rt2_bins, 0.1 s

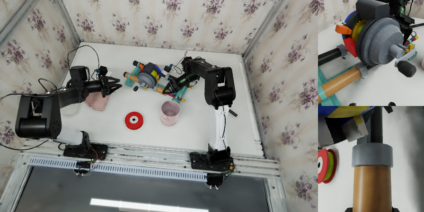R 354 -54 58, -27 76 -59, 68 -29 -67, 33. L 314 186 152, 44 -86 -25, -89 -46 1, 29. Camera -188 -47 839, 50 3 -87, 9 -100 2

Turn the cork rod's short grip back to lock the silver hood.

0 128 128 128 128 128 128 169 128 128 128 128 128 128 171
